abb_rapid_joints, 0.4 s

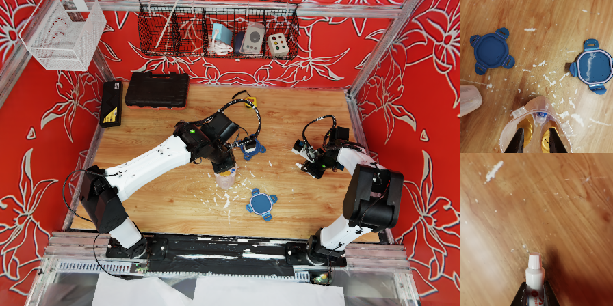R joints -9 97 55 -40 -23 -65, 316 -296 31, 21 36 -91, 83 -55 -2, 17. L joints -48 97 86 -54 7 24, 260 -6 170, 20 -40 -90, -95 -32 -7, 22. Camera -112 -10 908, 48 1 -88, 4 -100 1
T_ROB_R: MoveAbsJ [-9.4,96.9,55.1,-40.1,-22.6,-64.8], vmax, fine, tool0;
T_ROB_R: g_MoveTo 16.9;
T_ROB_L: MoveAbsJ [-48.2,96.6,85.7,-54.1,7.5,23.9], vmax, fine, tool0;
T_ROB_L: g_MoveTo 22.0;

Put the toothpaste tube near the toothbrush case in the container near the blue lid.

T_ROB_R: MoveAbsJ [-2.0,90.6,62.3,-50.3,-21.0,-46.2], vmax, fine, tool0;
T_ROB_R: g_MoveTo 0.0;
T_ROB_L: MoveAbsJ [-58.8,89.9,84.4,-56.9,-8.9,31.4], vmax, fine, tool0;
T_ROB_L: g_MoveTo 30.3;
